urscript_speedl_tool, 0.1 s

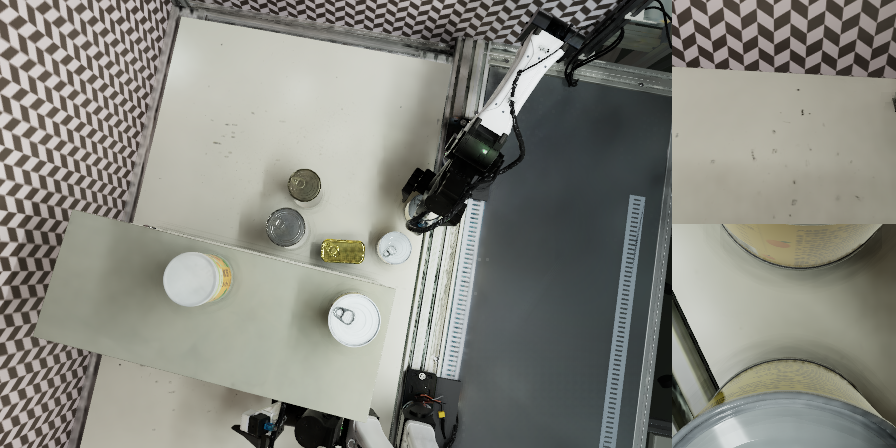R 197 993 132, -22 92 -33, -82 1 57, 95. L -202 918 -280, -98 16 9, 10 0 100, 95. Camera 1038, -1 100 10, 100 1 0

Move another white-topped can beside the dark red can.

speedl(in_tool([-0.001, 0.001, 0.003, 0.02, -0.03, 0.00]), a=5) # right
rq_move(0) # right
speedl(in_tool([0.000, 0.000, 0.000, 0.00, 0.00, 0.00]), a=5) # left
rq_move(0) # left
